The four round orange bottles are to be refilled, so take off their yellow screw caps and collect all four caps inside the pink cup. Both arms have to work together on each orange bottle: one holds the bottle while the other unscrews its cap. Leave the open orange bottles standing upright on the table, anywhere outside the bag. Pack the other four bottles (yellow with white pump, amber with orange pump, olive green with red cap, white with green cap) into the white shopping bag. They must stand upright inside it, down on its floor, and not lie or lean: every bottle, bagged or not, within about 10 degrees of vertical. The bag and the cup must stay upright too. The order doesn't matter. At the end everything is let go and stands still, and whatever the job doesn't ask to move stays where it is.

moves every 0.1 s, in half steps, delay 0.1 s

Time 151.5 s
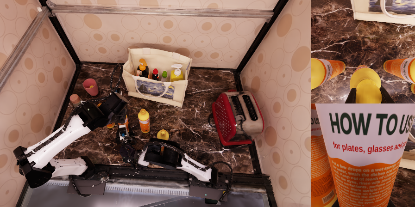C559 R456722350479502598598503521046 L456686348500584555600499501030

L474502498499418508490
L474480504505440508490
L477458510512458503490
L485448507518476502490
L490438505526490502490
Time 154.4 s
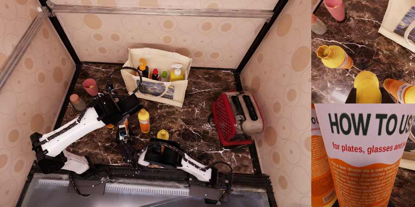C559 R456722350478502598598502522052 L454677348480578560595501531030

R500500500500500500534 L459514566474502524490
L445522589464500529490
L429542606452502526490
L421560611442506521490
L417572609440514507490
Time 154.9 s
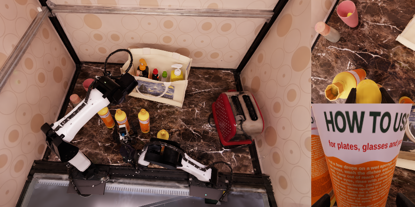C559 R456722351479502598598502521086 L438683372462584538590524537030

L419574609441520495490
R508498477500502502500 L421576607452528480490
R519496458500506504500 L425574613461530469490
R522496430500506504500 L421574611475534460490
R518492408500502504500 L422572619486534455490
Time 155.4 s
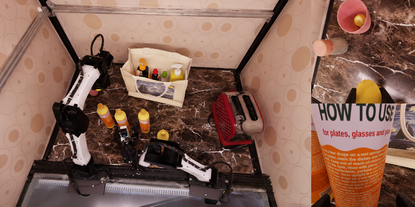C559 R459723346480503598598501520086 L417697394470594516593525526030

R513488413500500504500 L425568607496534456490
R512488427500500504500 L428560600504532457490
R509488461 L452546574507526465490
R509490483 L471532557510520473490
R506492498 L501516534508516481490
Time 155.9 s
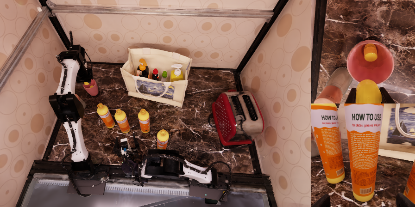C559 R460722333478502598598503522086 L394709410491598517598506517030

R504492498 L520506522507514485490
R504494498 L526502518505510488490
R502494498 L523502516505508490490
R502494498 L521504512503506492490
R500496498 L519508510501504492490
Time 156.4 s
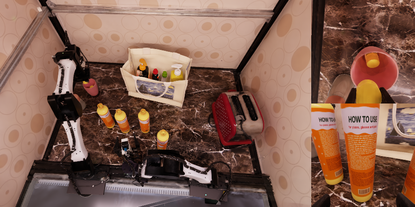C559 R460722333479502598598504521086 L395709411495598519599502513030

L517508509501504494490
L513506507
L508502505
L506500501
hold
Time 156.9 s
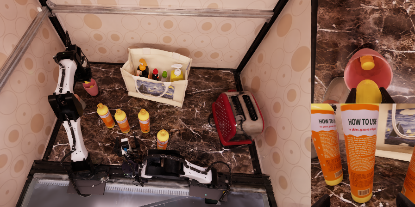C559 R460721333479502598598503521086 L397710412498598520599499512030

hold
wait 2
L497514510502498502490
L494528523506498501490
L496548522
L497560516500498500490
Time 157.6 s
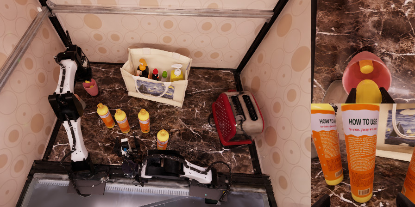C559 R460721333479502598598503521086 L397713414498598522599499511030

L497554512
L497542512
L497536508500498500490
L496530504
L496518504
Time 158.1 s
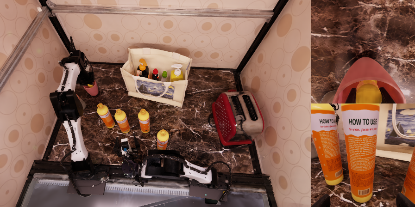C559 R460721333479502598598503521086 L397721416498598521599499511030

L498514500
L498510496
L498508496
L498506494
L498502496
